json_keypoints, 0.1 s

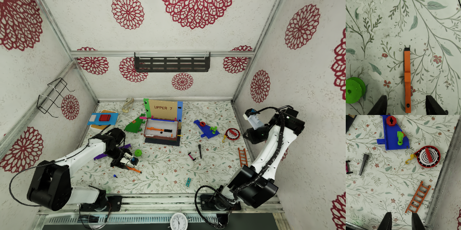R 245 -429 272, 47 16 -87, 34 -94 0, 21. L 181 184 75, -11 -35 -93, -93 36 -3, 44. Camera -130 -64 879, 64 0 -77, -1 -100 0
{"right": {"points": [189.0, -448.6, 375.8, 238.3, -409.6, 271.5, 252.1, -448.1, 271.7]}, "left": {"points": [194.5, 226.5, 186.4, 151.7, 195.7, 73.9, 211.2, 172.5, 75.8]}}

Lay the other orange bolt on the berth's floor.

{"right": {"points": [189.1, -448.5, 375.8, 238.2, -409.2, 271.5, 252.2, -448.4, 271.7]}, "left": {"points": [193.9, 226.4, 183.0, 150.3, 198.8, 70.0, 210.7, 176.5, 70.5]}}
